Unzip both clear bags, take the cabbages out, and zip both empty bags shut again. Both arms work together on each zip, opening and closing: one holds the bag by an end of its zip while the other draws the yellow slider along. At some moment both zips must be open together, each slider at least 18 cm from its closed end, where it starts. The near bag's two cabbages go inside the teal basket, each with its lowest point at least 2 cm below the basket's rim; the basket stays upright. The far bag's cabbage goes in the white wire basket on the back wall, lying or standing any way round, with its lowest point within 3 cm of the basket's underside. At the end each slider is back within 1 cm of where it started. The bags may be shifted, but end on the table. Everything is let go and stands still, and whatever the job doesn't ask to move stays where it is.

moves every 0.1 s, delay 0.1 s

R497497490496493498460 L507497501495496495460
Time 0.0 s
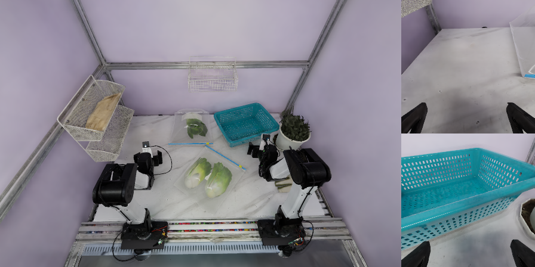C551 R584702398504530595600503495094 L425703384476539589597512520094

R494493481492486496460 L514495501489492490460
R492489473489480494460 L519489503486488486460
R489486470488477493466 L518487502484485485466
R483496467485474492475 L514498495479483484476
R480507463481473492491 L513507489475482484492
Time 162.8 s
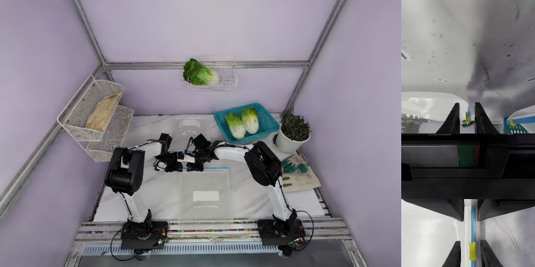C551 R480712363438578496497502600022 L472715361547588499500501600018

R501502502
hold
hold
hold
hold
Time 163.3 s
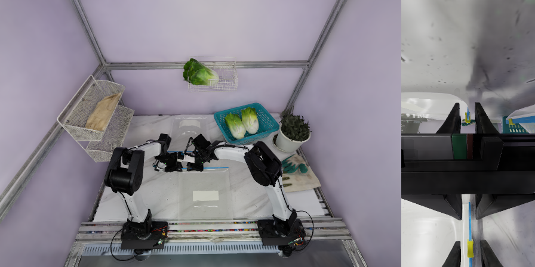C551 R481713363439579498498501600022 L472716362548588500499501600018

hold
hold
L500501500
L499502501
R500500500499500500495 L499502501499500500495
R500500500499500500495 L499501501499500500495
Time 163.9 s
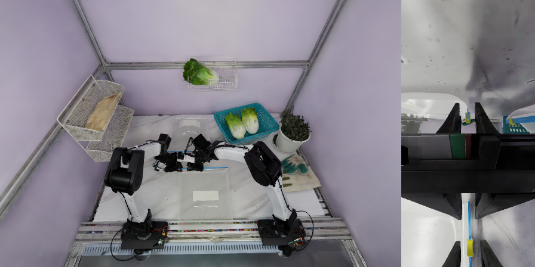C551 R481713363439579499498501600021 L472716362548587499500501600016

R500500500499500500491 L500500501500500500493
R500499500500500500492 L501498501500500500494
R500499500500500500493 L501498501500500500495
R500499500500500500495 L501498501500500500495
R500499500500500500495 L501498500
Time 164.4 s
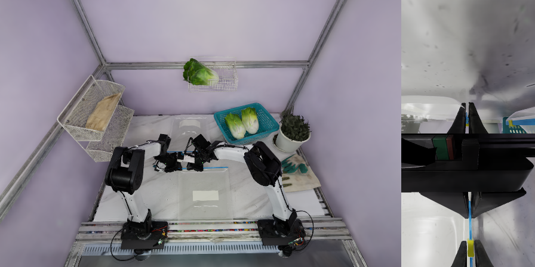C551 R481713363439580498498501600007 L471717362548587499500501600003

R500499501500500500495 L501498500
R500499501500501500495 L501498500
R500499501500501500495 L501498500
R500499501500501500506 L500498500500500500506
hold
R505499503 L499498503
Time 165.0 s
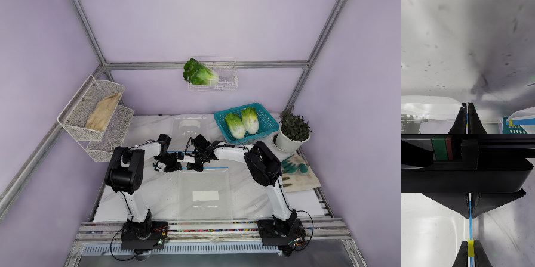C551 R480713363439580498498501600006 L471716362548588499500501600002

R509499505 L498498505
R519500508 L496499508500501500500
R528500510 L494499512
R541501513500501500500 L491499516
R549501514 L489499517501501500500
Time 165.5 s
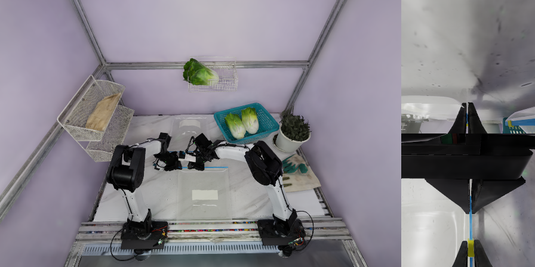C551 R483713365439579498499501600006 L471716364548588497501502600002

R553501514500501499500 L488499517
R553501512 L487499516
R539501506 L490500509
R540502503500501498500 L490500507500501501500
R542502502 L491501507
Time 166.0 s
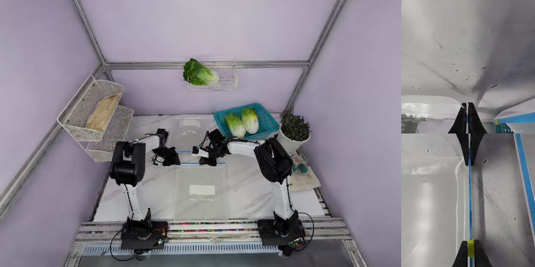C551 R498713371437578499500501600007 L468716370549587498502501600002

R537502501500501497500 L492501506
R537502502 L492501506
R535502499 L492501503
R536502498 L493501503
R529502497500501497500 L494501502
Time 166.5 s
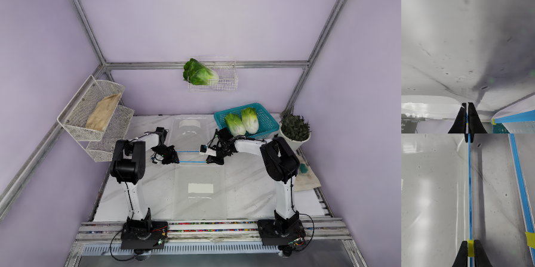C551 R509713373437578500501501600006 L466716373548587498502501600002

R525502496500501497500 L495501501
R523501494 L496501499
R524501495 L496501500
R523501495499500497500 L496501500
R522501495 L496501500
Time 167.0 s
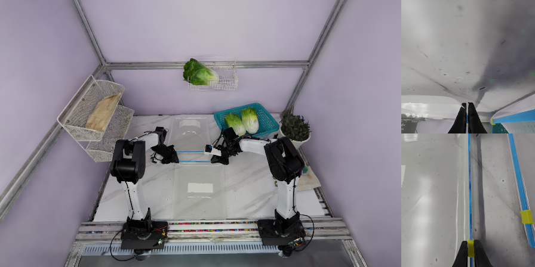C551 R515713374437578500501501600006 L466716373548587498502501600002

R519501495 L497502500
R518501494 L498502500
R519501494
R519501493
R517501494
